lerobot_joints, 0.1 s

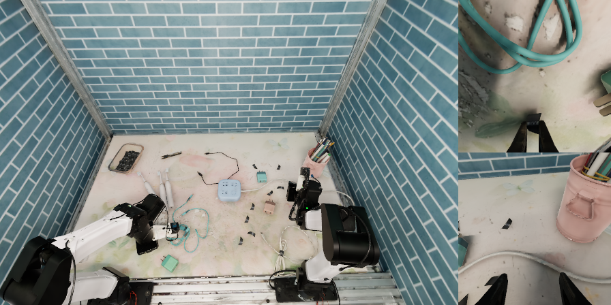R joints -7 89 21 41 -1 1, 376 -348 62, 88 -10 -47, -12 -99 -1, 54. L joints -25 75 35 -52 0 44, 153 231 20, -2 2 -100, -94 -34 1, 13. Camera -133 -47 881, 65 -2 -76, -3 -100 0
{"right_j1.pos": -7.1, "right_j2.pos": 89.4, "right_j3.pos": 21.4, "right_j4.pos": 40.7, "right_j5.pos": -0.6, "right_j6.pos": 0.7, "right_grip.pos": 59, "left_j1.pos": -25.3, "left_j2.pos": 74.7, "left_j3.pos": 34.9, "left_j4.pos": -51.6, "left_j5.pos": -0.2, "left_j6.pos": 44.3, "left_grip.pos": 14}

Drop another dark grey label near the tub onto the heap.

{"right_j1.pos": -3.0, "right_j2.pos": 76.6, "right_j3.pos": 25.2, "right_j4.pos": 18.7, "right_j5.pos": 3.0, "right_j6.pos": -3.1, "right_grip.pos": 39, "left_j1.pos": -21.5, "left_j2.pos": 72.1, "left_j3.pos": 44.1, "left_j4.pos": -61.9, "left_j5.pos": -0.9, "left_j6.pos": 45.9, "left_grip.pos": 0}
